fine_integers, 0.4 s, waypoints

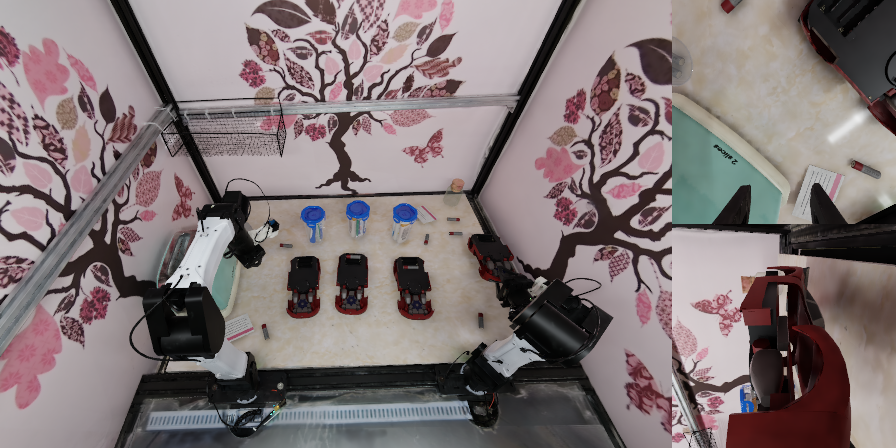R 270 -457 102, 96 5 -27, -27 -3 -96, 36. L 310 304 181, 18 0 -98, -70 -70 -13, 39. Camera -150 49 860, 65 0 -76, -3 -100 -3
26966,-45694,10230,-14512,13545,-10475,3613,30972,30383,18126,-28261,11837,-2565,3942

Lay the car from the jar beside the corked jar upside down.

26218,-43978,8483,-14402,13677,-9443,5117,30947,30361,18138,-28267,11842,-2572,3884
